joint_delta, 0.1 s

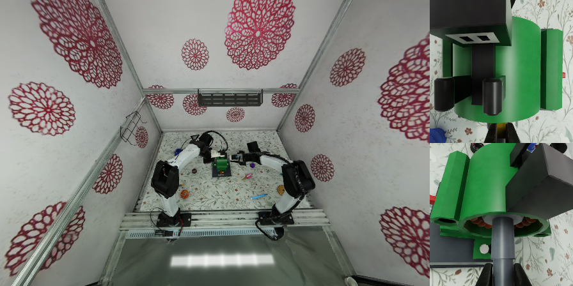R joints 17 100 59 -12 -43 -71, 356 -71 107, 24 78 -58, 90 4 42, 18. L joints -28 104 85 -51 17 58, 343 68 131, 16 -41 -90, -99 -3 -16, 8. Camera -137 65 878, 65 -1 -76, -2 -100 0

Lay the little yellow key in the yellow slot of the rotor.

R500500500500500500482 L503508499515501500492
